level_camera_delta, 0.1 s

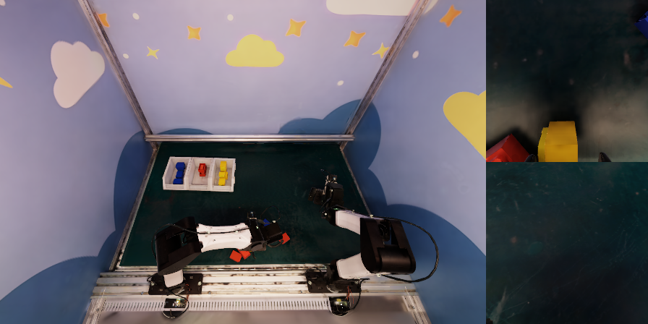R 393 846 486, 20 62 76, 97 1 -26, 97. L 37 870 261, 0 96 28, 100 0 2, 40. Camera 908, 0 78 63, 100 0 0

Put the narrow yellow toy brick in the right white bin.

R500500500500500500500 L497507502499500501499
